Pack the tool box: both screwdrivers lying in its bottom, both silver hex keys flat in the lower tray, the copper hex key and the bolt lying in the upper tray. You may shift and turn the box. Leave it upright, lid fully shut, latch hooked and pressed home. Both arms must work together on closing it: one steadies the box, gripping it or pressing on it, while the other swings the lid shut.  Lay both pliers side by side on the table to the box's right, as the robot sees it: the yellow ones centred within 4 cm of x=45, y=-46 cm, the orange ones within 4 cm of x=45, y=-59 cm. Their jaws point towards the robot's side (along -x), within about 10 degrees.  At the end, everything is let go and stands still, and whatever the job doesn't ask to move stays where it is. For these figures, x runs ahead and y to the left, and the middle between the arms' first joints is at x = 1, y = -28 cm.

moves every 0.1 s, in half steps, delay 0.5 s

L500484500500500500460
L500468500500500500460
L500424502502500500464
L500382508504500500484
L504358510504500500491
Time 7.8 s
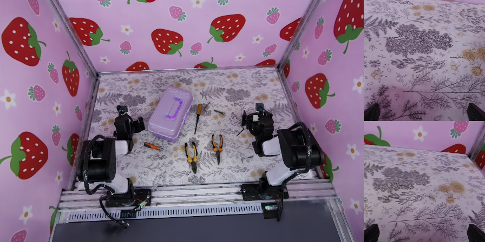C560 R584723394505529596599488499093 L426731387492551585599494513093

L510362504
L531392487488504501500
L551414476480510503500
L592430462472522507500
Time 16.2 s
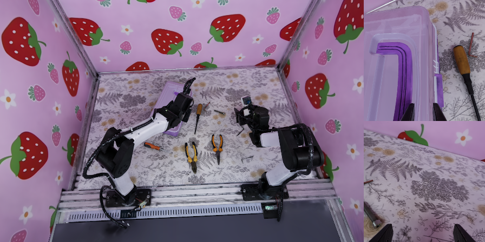C560 R562720402469537587591484539064 L492712394510570570594517469019

R364508488481418513500 L494496540510492496490
R387508479481428513500 L497500528512494497490
R421506472483446511500 L495500528512494499490
R445504474486460509500 L495500528512494499490
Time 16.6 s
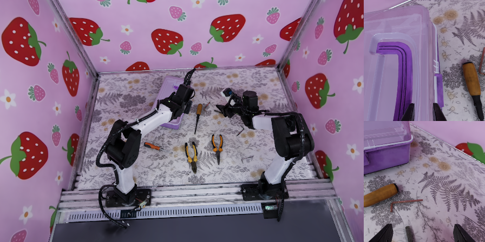C560 R536721409434545560562489578064 L492712404506571570595517474019

R469504473488474505500 L495500528512494499490
R481502477490482504500 L495500528512494499490
R489502479490488504500 L495500528512494499490
R491502484492490504500 L495498528510494498490
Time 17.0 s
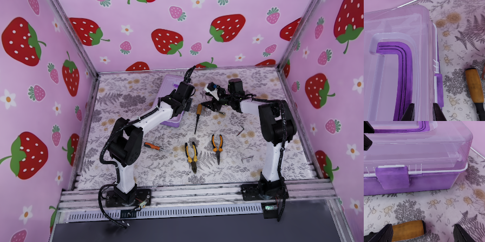C560 R517722412415543531532496594064 L492712405506571570595517474019

R491500486492492504500 L495500528510494498490
R491502488494492502500 L497500526510494498490
R492500490494494502500 L497498526510494498490
R494500492496496502500 L497498524508494498490
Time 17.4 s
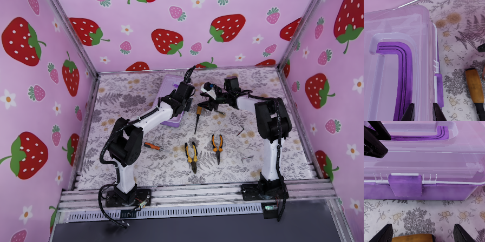C560 R515722411413542524525498597064 L492712405506571570595517474019

R498502494 L497498524508494498490
R500502498 L495498524508494498490
L497498522508496498490
L497500516506496498490
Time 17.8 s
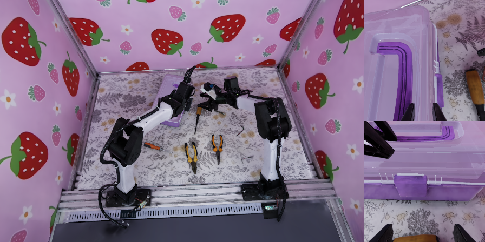C560 R514722409412542520523501597064 L492712405506570571595518475019

L498500510
L498500506
hold
hold
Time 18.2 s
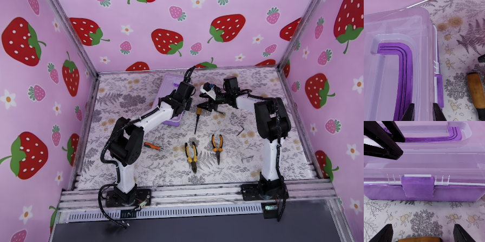C560 R513722409411542519521502598064 L492712407505568573596518477019

hold
hold
R492512502
R486522503500502498500
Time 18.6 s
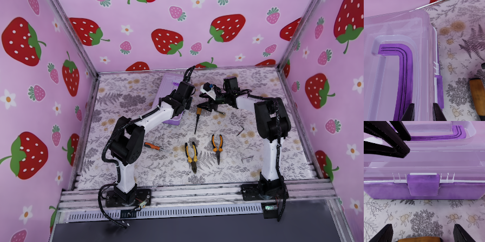C560 R513722409411542519521502598064 L492712408504567574596518478019

R472538505500502496500
R464548508500504494500
R459548516502506494500
R459542524504508494500
R465518530508510496500
R468498533510510498500
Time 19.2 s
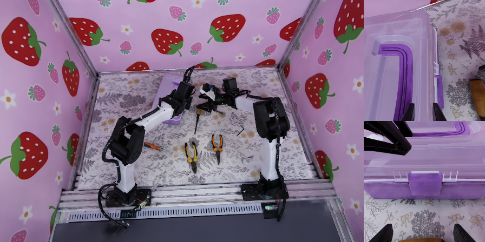C560 R511725408411542517520504598064 L492712408504567574596518478019

R470484533510508500500
R470484533508508500500
R471486531508508498500
R471486527506506498500
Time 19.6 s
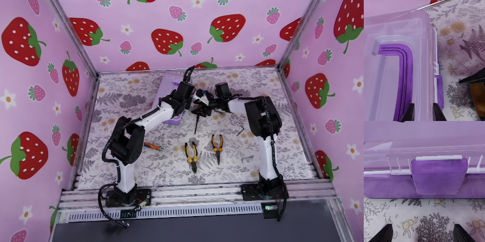C560 R505734406412546515520506598064 L492712408504567574596518478019

R475482525506506498500
R481480521504506498500
R489482518504506498500 L502500496
R493482516504506500500 L504500494
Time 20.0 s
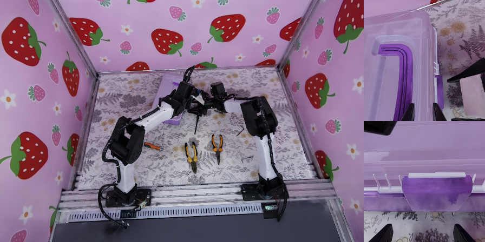C560 R500734409412545516520505598064 L492712408504567574596518478019

R495482516506504500500 L504500492
R495482516506504500500 L504500492
R495482516506504500500 L504500494
R495482516506504500500 L504500494
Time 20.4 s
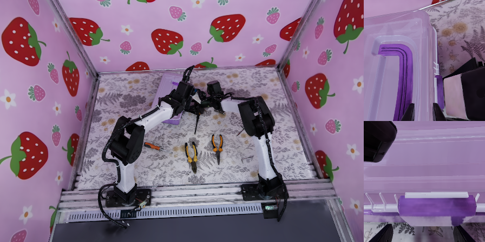C560 R497734410413546517521504598064 L491711409504567574596518479019

R495484514508504500500 L504500494
R495484512508502502500 L504500494
R498488510506502502500 L504500494
R502496504 L504500494
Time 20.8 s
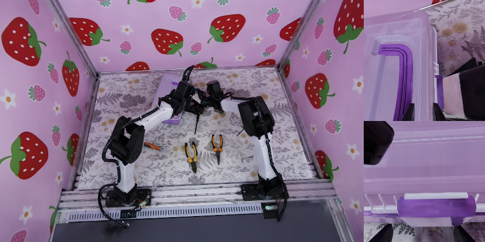C560 R497734410413546517522505597064 L491711409504567574596518479019

L504500494
L504500494
L502500494
L500500496
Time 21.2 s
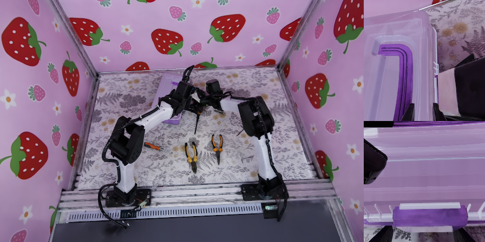C560 R496732412413546519523503597064 L491711409504567574596518479019

R502502498
hold
hold
hold
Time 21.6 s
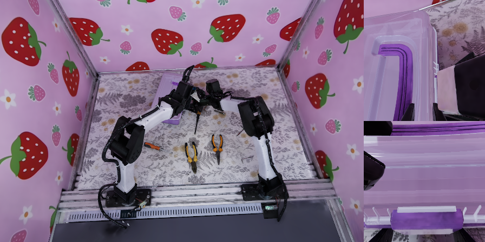C560 R495731412413545520523502597064 L491711409504567574596518479019

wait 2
R502502496500500498493
R502502498500500498493
R502502498500500498486
R502502498500500500486
R502500496500500500486
R500502492498498500486
R500502492498496500486
R500502492496498500493
R500500492496498500493
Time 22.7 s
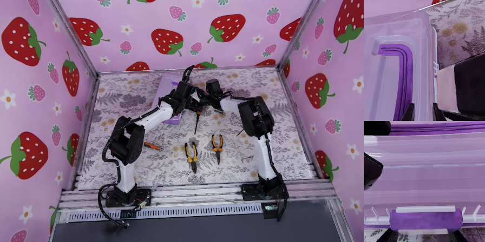C560 R496732413413545521524501597046 L491711409504567574596518479019

R500500492496498500493
R500502494
R500502492
R500502492
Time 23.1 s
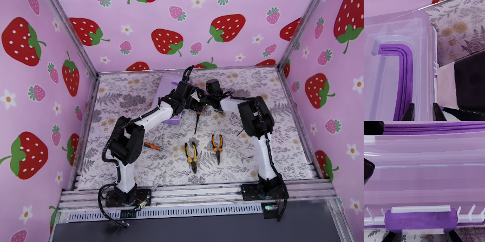C560 R496732413413545521524501597045 L491712409504567574596518479019

R500502494
R500502494
R500500494
R500502494
R500500496
R500502496
R498502496
R498502496
R498502496
hold
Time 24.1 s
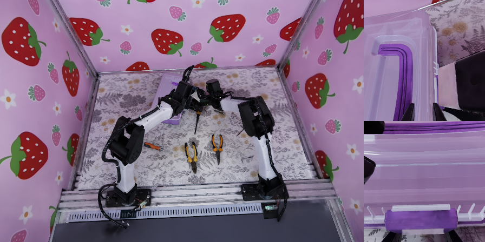C560 R496732413414545521524501597045 L491711409504567574596518479019

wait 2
R504500496496498490490
R508500494493498480490
R512498495493498476490
R514496495493500478490
R510496494496500494490
R506498494501500512490
R502500496505500524490
R500500498507500532490
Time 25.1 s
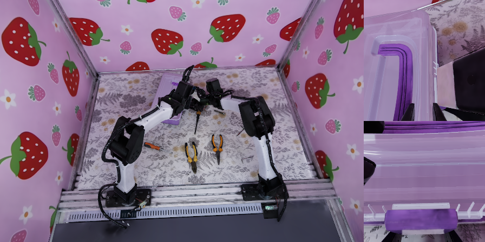C560 R497731412416551520523501597045 L491712409504567574596518479019

R496500500508500536490 L500500504
R494500502508500538490 L500500506
R492502504508500540490 L500500506
R490506508510500540490 L500500506
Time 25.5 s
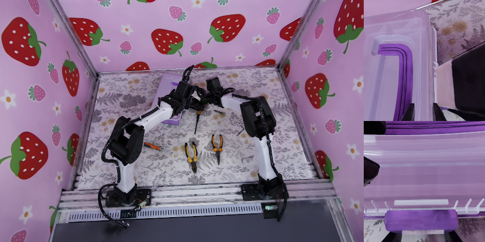C560 R498731412417552520523501597045 L491712408504568574596517479019

R490506508508500536490 L502500506
R490504508507500530490 L502500506
R492502508505500522490 L500500506
R494500506503500516490 L500500506
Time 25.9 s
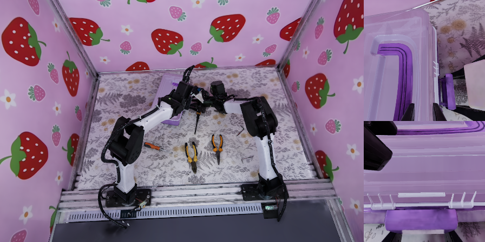C560 R499730411409535522524501597045 L491712408504568573596517478019

R494500506501500512490 L496490506500500492490
R496500506502500510490 L492478506499500484490
R496500506502500508490 L484460505495502468490
R496500506502500506490 L472440507492502454490
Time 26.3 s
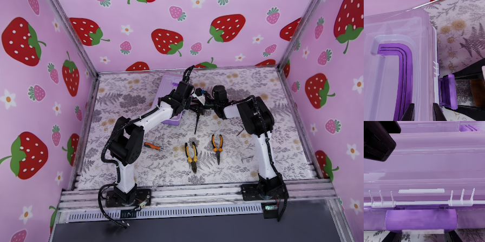C560 R498731411405522523524501597045 L491712408504568573596517478019

R496500504 L462424508491500442490
R498500504 L456416508489498437490
R498500504 L450418510489496437490
L448422510489496437490
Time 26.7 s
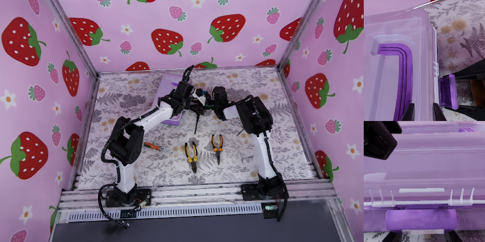C560 R498731411405520523523501597045 L491711408505568573596516478019

R500504502 L443426511489496439490
R500506502 L441430511487496439490
R502506502 L437436511487496439490
R502506502 L435440513487496441490
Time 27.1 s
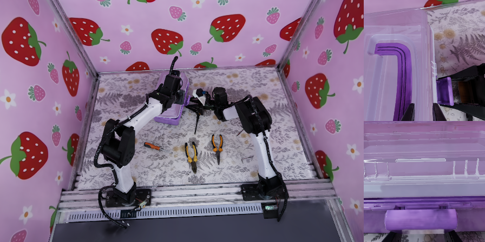C560 R498730412404517523523502597045 L486703409526569568596488476019

R502506500 L433446513487494441490
R502506500 L431452513487494443490
R502506500 L429456515487494443490
L429462517487494443490
